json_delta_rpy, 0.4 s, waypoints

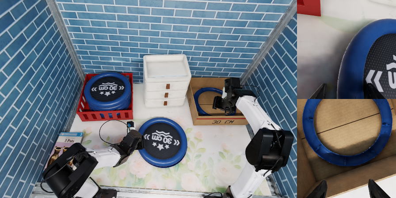R 464 -330 159, 40 -13 -91, -24 -97 3, 57. L 296 131 41, 68 -23 -69, -1 -95 31, 54. Camera -76 72 885, 62 1 -79, 5 -100 3

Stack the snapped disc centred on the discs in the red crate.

{"right": {"position": {"x": 87.7, "y": -96.0, "z": -6.0}, "rotation": {"roll": -1.4, "pitch": -11.1, "yaw": -1.4}, "grip": 0.66}, "left": {"position": {"x": 4.5, "y": -3.7, "z": -13.2}, "rotation": {"roll": -1.7, "pitch": -2.1, "yaw": 0.4}, "grip": 0.17}}
